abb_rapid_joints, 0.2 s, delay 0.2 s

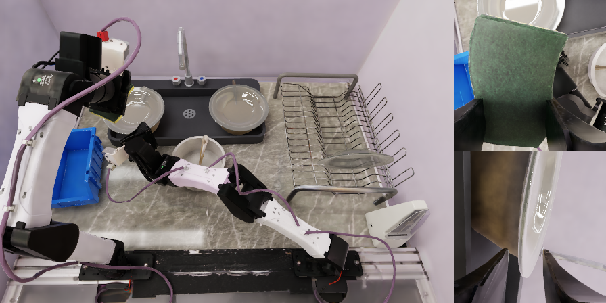R joints 63 160 133 7 30 -81, 422 270 103, 83 50 -26, 22 14 97, 37. L joints -11 84 107 -69 -10 8, 338 277 345, 71 5 -71, -15 -96 -22, 53. Camera -121 9 860, 51 -3 -86, -2 -100 2
T_ROB_R: MoveAbsJ [63.3,159.8,133.4,7.1,30.0,-80.6], vmax, fine, tool0;
T_ROB_R: g_MoveTo 37.2;
T_ROB_L: MoveAbsJ [-10.9,84.4,106.7,-69.4,-10.3,7.5], vmax, fine, tool0;
T_ROB_L: g_MoveTo 52.6;

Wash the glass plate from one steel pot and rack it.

T_ROB_R: MoveAbsJ [63.4,159.7,133.1,7.4,30.1,-80.5], vmax, fine, tool0;
T_ROB_R: g_MoveTo 0.0;
T_ROB_L: g_MoveTo 30.1;
